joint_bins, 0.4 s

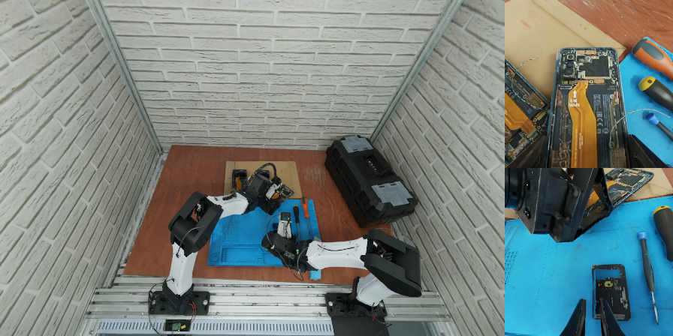R joints 66 93 39 -3 40 55, 241 -41 57, 77 11 -63, 2 -99 -16, 16. L joints -37 116 71 -2 9 6, 392 -29 55, 44 -54 -72, -74 -67 5, 77. Camera -123 71 894, 64 -1 -77, 1 -100 2

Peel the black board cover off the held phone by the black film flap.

132 90 127 84 135 129 108 109 149 163 111 83 89 99
